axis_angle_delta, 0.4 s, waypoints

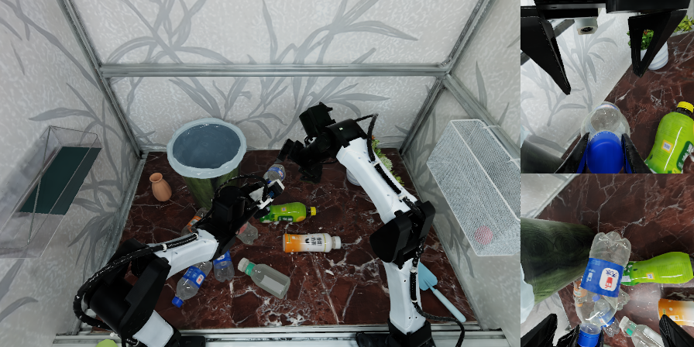R 437 -37 247, 28 45 -85, -29 -80 -52, 90. L 391 29 225, 79 -59 -17, -57 -60 -57, 29. Camera -109 60 886, 64 -1 -77, -1 -100 0

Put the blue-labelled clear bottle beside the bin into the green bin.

right position: -5.6 -7.1 -4.5; rotation: -0.48 -0.12 0.87 39.8; gripper: 9.1
left position: 0.9 0.3 2.0; rotation: -0.30 0.07 0.95 1.2; gripper: 0.0
